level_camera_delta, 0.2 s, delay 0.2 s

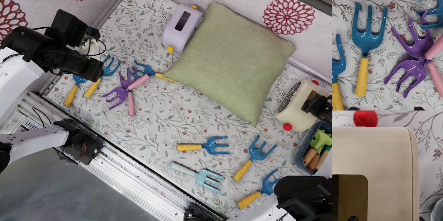R 565 664 151, 27 89 38, 81 1 -59, 51. L -246 575 258, 8 97 22, 92 1 -38, 50. Camera 756, 0 98 20, 100 0 0

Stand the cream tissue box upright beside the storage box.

R490469480498500501501 L500500500500500500501
